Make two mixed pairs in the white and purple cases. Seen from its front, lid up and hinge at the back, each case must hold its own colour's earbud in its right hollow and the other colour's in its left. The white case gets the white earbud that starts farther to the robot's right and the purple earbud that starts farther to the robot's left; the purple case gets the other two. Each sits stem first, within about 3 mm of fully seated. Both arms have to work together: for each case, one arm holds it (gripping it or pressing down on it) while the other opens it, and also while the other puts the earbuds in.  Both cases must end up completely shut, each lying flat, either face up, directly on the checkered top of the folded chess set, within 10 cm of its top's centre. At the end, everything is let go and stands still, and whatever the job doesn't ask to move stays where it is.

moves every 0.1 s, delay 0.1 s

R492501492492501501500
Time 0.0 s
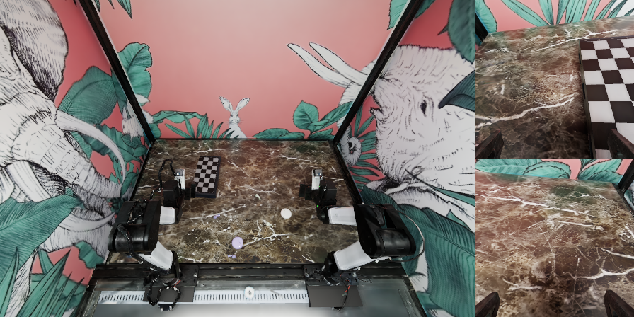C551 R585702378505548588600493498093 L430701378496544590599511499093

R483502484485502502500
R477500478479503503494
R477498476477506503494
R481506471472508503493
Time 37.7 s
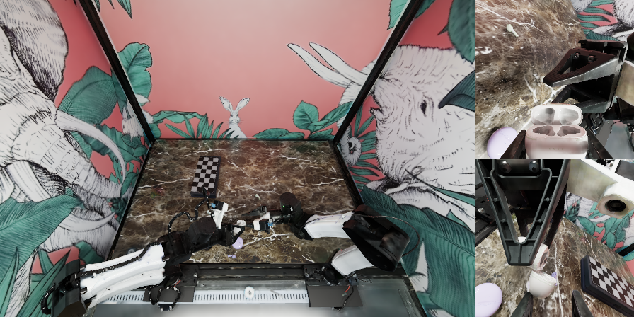C551 R502685321402520496486447584034 L498682315577546543562431463049

R529512499501497486500 L488509497498500503490
R521514493501495480500 L488512497497500504490
R515519493500495475500 L488515496496500505490
R515524495499497471500 L488515495496500505490
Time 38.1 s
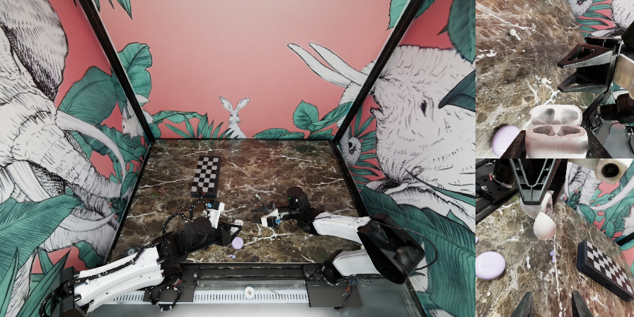C551 R512687326404528499483445582034 L496681315577545545562431463049

R518529494499499469500 L488516495496501505490
R520530493499499468500 L488515495496501505490
R521527493500499468500 L488515495496501504490
R521525495500500468500 L489515494496501504490
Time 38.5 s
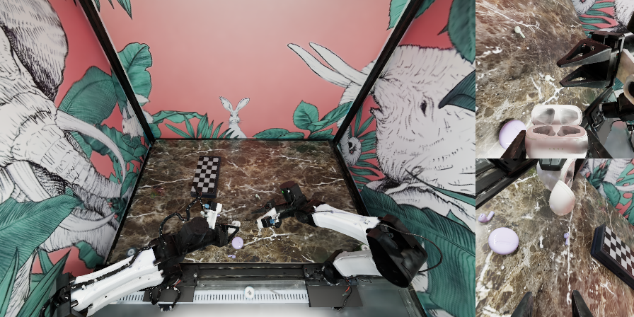C551 R514691327414551498467449579034 L493681315577546544563431464049

R521525496500500467500 L489515494496501504490
R523527496500500466500 L489515495496501505490
R524526497500500466500 L488515495496501504490
R525524497500500467500 L488515495496501504490
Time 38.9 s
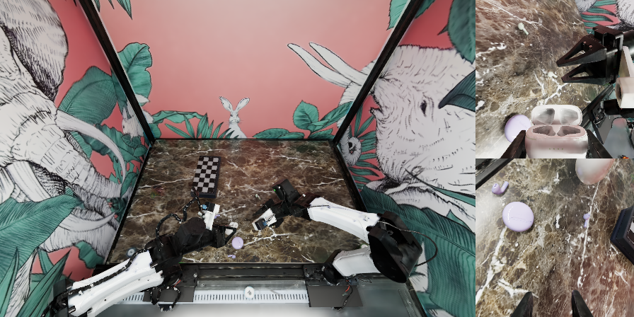C551 R517696327433575499451458576034 L490683314576548543563431465049

R526522498501501467500 L489514494496501504490
R526521498501501467500 L489514493496501504490
R526519498501501467500 L489514493496501504490
R527518498501500467500 L489514494496501504490
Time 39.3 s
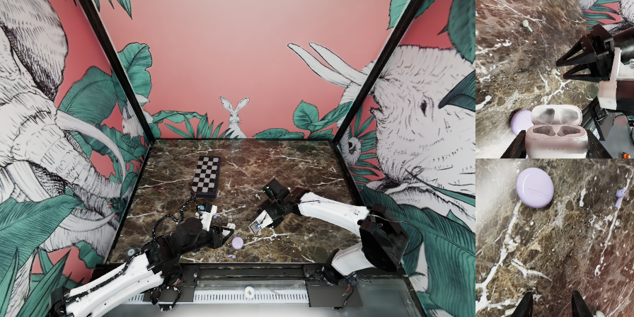C551 R520701327456590500440471575034 L488683313576549543563431465049

R527516498502501469500 L489515495496501504490
R527514498501501472500 L490515494496501504490
R526511498501502475500 L492514494496501504490
R524509498501502477500 L493513494496501504490
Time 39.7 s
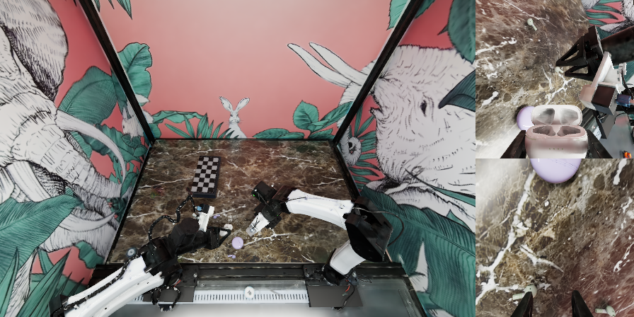C551 R522705328480598503433483572034 L485684312576550542564431466049

R522507498501502478500 L493512495496501504490
R522507497500502478500 L492511496497501503490
R520505497500502481500 L493510496497501502490
R519502496499502485500 L495509496497501502490
